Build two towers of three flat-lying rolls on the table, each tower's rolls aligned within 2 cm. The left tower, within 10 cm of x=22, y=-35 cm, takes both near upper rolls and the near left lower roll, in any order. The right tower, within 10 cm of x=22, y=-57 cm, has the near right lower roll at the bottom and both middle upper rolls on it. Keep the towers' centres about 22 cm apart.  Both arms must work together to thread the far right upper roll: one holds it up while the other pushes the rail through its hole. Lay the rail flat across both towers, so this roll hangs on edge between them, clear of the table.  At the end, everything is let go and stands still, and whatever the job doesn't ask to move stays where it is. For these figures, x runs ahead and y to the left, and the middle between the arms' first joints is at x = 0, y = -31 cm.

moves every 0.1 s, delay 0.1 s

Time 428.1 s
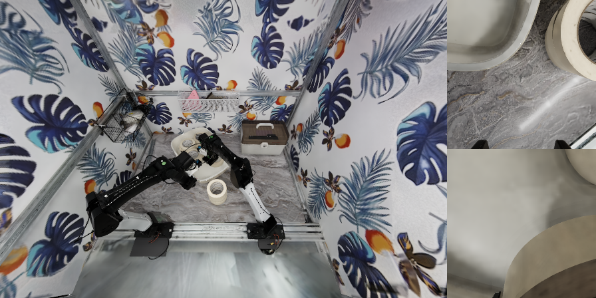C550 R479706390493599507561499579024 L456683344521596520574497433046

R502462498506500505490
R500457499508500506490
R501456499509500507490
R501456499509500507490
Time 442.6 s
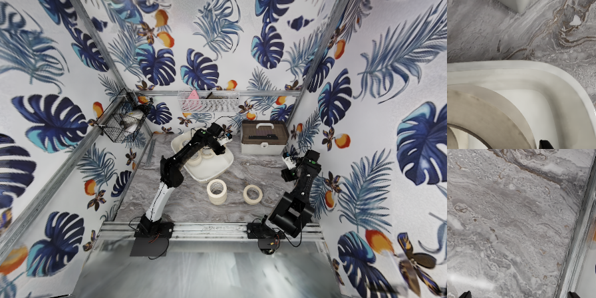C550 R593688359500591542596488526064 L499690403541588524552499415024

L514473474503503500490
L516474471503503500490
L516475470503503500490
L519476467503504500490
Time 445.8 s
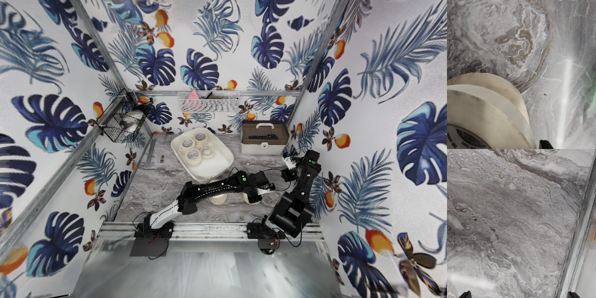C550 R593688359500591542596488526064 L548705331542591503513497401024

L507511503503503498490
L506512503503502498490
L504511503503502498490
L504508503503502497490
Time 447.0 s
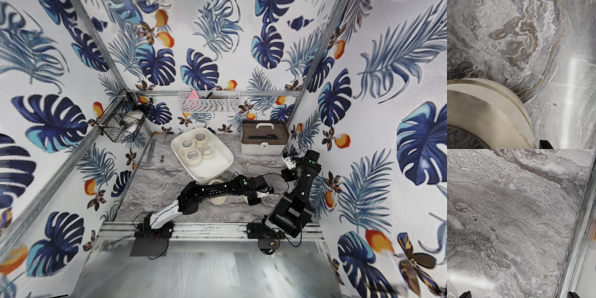C550 R593688359500591542596488526064 L549714332542591503512498401024

L502496500502502498490
L502496501502502498490
L502496501502502498490
L502496501
L502496501
L502496501502501498523
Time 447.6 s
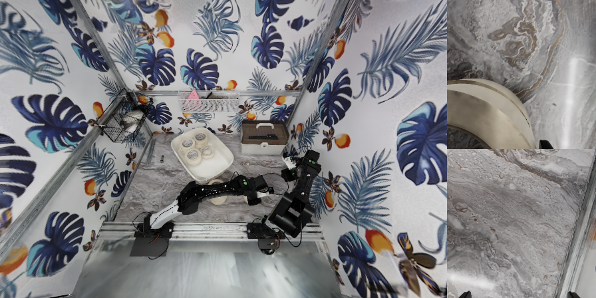C550 R593688359500591542596488526064 L549714332543590503511498401024

L502496502502501498523
L502496502501500498520
L501492501
L500492500
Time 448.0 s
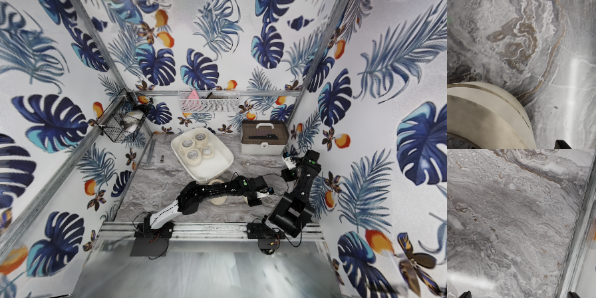C550 R593688359500591542596488526064 L550716332544590503510499400046

L499493500
L497485500
L495477500
L489458499
L485439499501498499500
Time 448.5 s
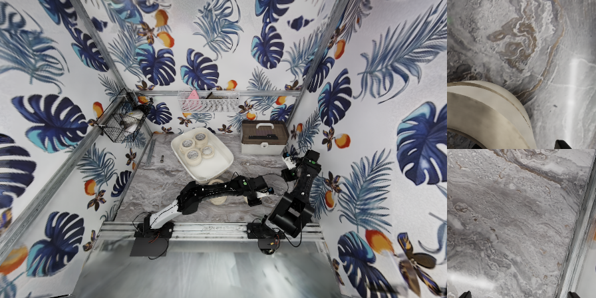C550 R593688359500591542596488526064 L549713332543590503510499400046

L477431503501496498500
L470432507501494498500
L461455514500493500500
L456480523499492502500
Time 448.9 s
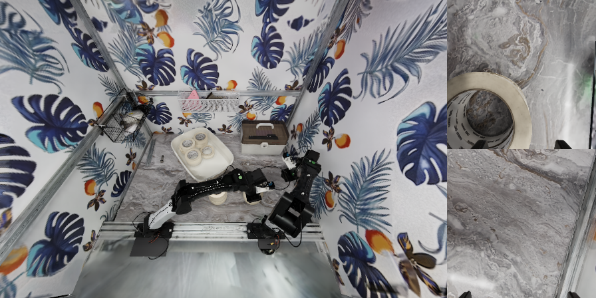C550 R593688359500591542596488526064 L545693331548588505510500401046

L455501528499492504500
L461507531499492502500
L466504530500494499500
L468498529501495497500
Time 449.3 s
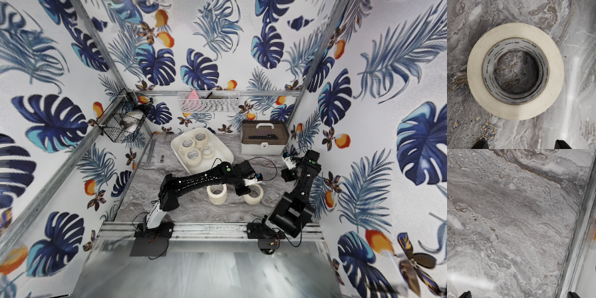C550 R593688359500591542596488526064 L530692339543590508519499402046

L480493521502497496500
L480492521502498495500
L477495521501498495500
L469499524500497497500
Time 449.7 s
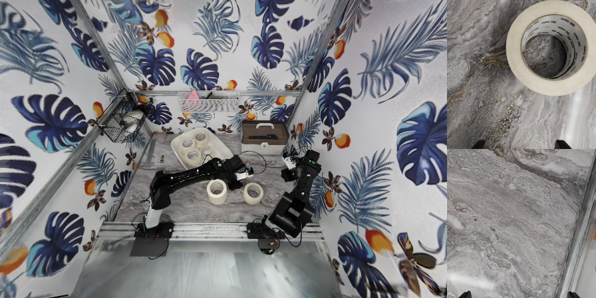C550 R593688359500591542596488526064 L521692347544589512524501403046

L477497521500498497500
L478496520500498497500
L476498518500499497500
L469500521499498497500
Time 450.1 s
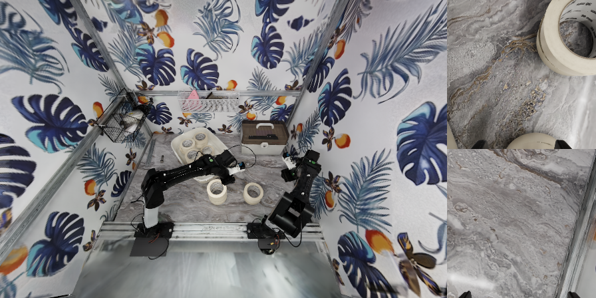C550 R593688359500591542596488526064 L511692355545588514529501404046

L476498518499498497500
L476497520500498497500
L476498518500499497500
L469501521499498497500
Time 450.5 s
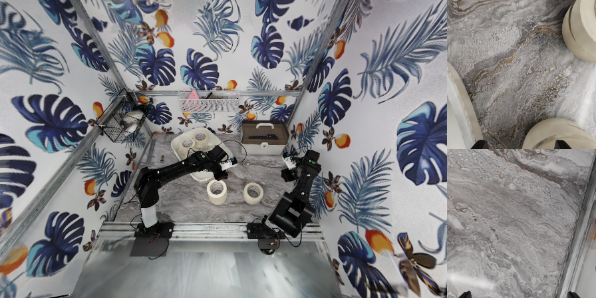C550 R593688359500591542596488526064 L502692362545588517533501406046

L475500517
L475499518500499498500
L475499517500499497500
L470500520499499497500
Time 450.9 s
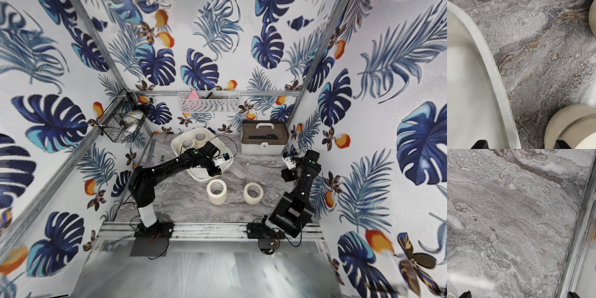C550 R593688359500591542596488526064 L492692369545587519537501407046

L476500516
L476499517499499498500
L475500516499499498500
L469501519499499497500
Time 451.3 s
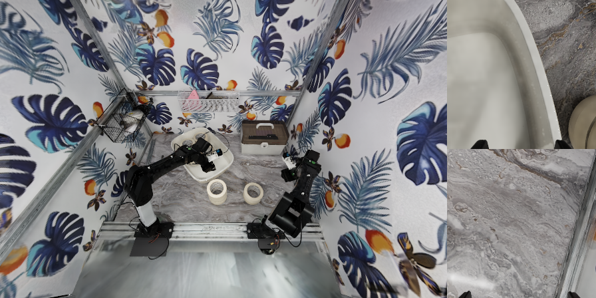C550 R593688359500591542596488526064 L483692376545587521541501409046

L474501514
L474501515499499498500
L476500515499500497500
L471500519499499497500
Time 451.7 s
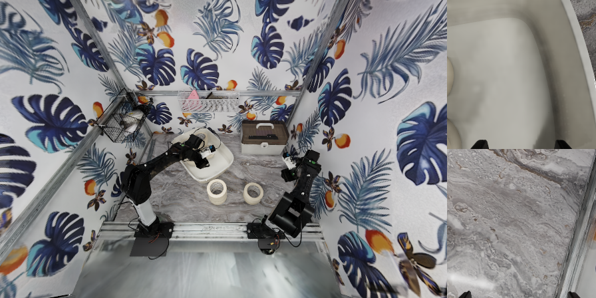C550 R593688359500591542596488526064 L473693383545586523545501410046

L476501515499499497500
L476502516498499498500
L476503516498500497500
L473503519498499497500
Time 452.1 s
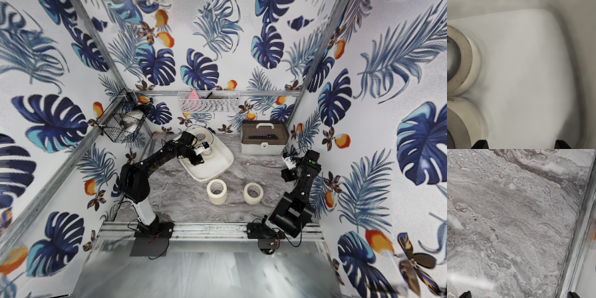C550 R593688359500591542596488526064 L464692389545585526548502412046

L477504517497499498500
L482508515497499498500
L487512511496501498500
L488514510495501498500
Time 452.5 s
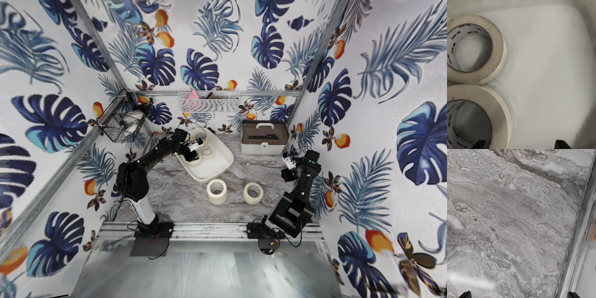C550 R593688359500591542596488526064 L455691395545584529551503414046

L487514511496500498500
L490512510496500498500
L494510507496500497500
L497509506496501497500
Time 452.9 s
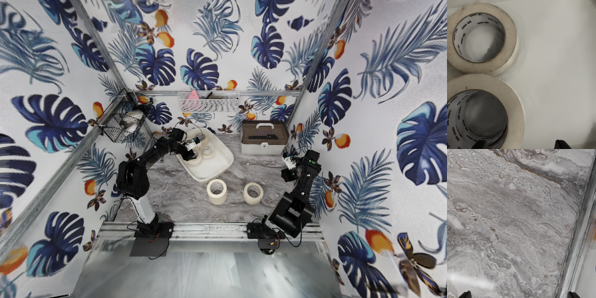C550 R593688359500591542596488526064 L450693398544585530552502415046

L498510505496500497500
L498512505497500498500
L498514505497500498500
L497516505497500498500
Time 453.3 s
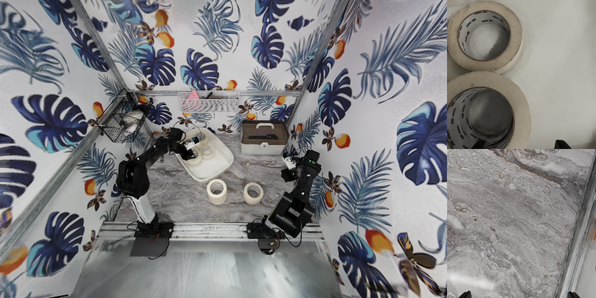C550 R593688359500591542596488526064 L449693399545584530553502415046

L498516504496500498500
L499516501495500498500
L501516499495501498500
L501515499495501498500
